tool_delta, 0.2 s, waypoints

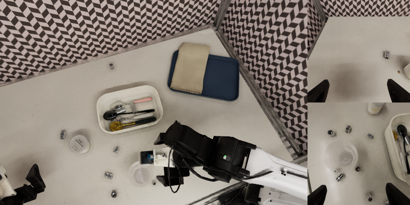R 22 614 78, -57 82 1, -7 -6 100, 89. L -413 656 42, -29 48 83, 94 0 33, 89. Camera 766, 1 92 40, 100 -1 0

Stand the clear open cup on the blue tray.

R498479512501516506501 L503492500502500499501
